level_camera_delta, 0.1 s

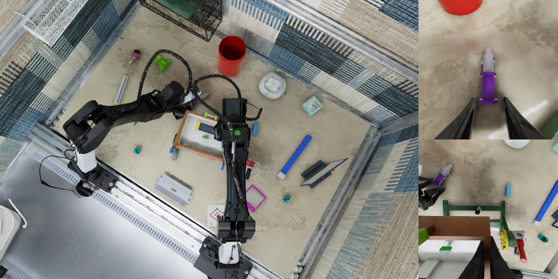R 80 991 204, 8 98 21, 95 -1 -30, 9. L -82 1174 367, 51 81 29, 50 0 -87, 46. Camera 1189, 0 98 18, 100 0 0

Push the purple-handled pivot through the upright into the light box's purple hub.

R500500500500500500491 L505495505501500499499
